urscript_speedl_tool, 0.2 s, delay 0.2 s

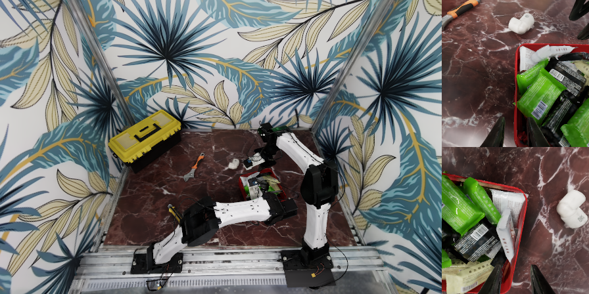R 196 777 495, -24 97 -5, -47 -7 88, 30. L 148 786 339, -19 71 68, 95 -3 30, 23. Camera 895, 2 78 62, 100 -2 0

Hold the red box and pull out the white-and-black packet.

speedl(in_tool([0.002, -0.002, 0.002, 0.01, -0.02, -0.01]), a=5) # right
rq_move(165) # right
speedl(in_tool([-0.002, 0.003, -0.001, 0.00, 0.00, -0.01]), a=5) # left
rq_move(188) # left
